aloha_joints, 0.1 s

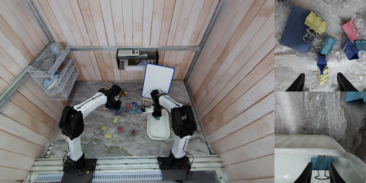R joints 15 107 74 -55 -1 -72, 330 -213 42, 1 4 -100, 100 -7 0, 34. L joints -30 113 93 -58 -4 -19, 374 104 96, 22 -4 -97, -18 -98 0, 56. Camera -115 -60 895, 63 -1 -78, -2 -100 0
[-0.529, 1.964, 1.616, -1.013, -0.074, -0.335, 0.59, 0.261, 1.876, 1.294, -0.968, -0.025, -1.248, 0.36]

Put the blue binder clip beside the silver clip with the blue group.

[-0.530, 1.965, 1.618, -1.014, -0.070, -0.331, 0.60, 0.263, 1.812, 1.389, -1.142, -0.037, -1.254, 0.37]
